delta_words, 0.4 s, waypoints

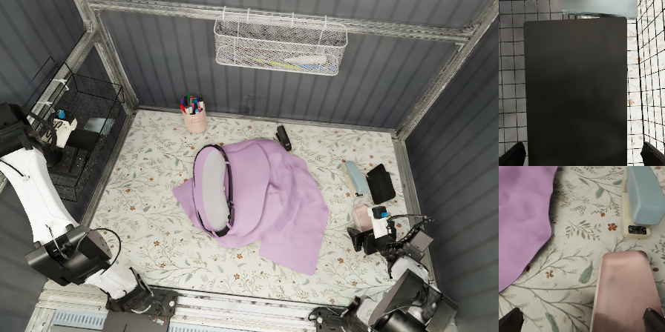R 393 902 343, -28 57 77, 95 3 32, 93. L -473 670 438, -10 88 47, 97 19 -15, 88. Camera 971, 2 85 53, 100 -3 0

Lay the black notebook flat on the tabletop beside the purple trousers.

R left 45 up 24 away 104 tipnear 1 cw 3 tipright 2 open 1 L left 5 down 13 away 4 tipaway 0 open 1
